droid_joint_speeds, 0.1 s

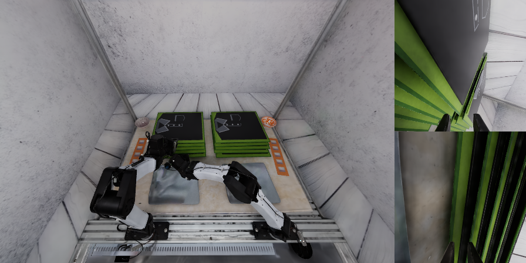R joints 61 138 101 -12 37 -55, 381 155 38, 79 15 -59, 58 13 80, 16. L joints -7 94 45 21 20 -83, 441 196 130, 79 -43 -44, 41 -16 90, 22. Camera -59 61 801, 66 0 -75, 0 -100 -1

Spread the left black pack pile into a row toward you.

[-0.01, 0.07, 0.00, 0.07, -0.01, -0.01, 0.83, 0.00, 0.00, 0.00, 0.00, 0.00, 0.00, 0.78]
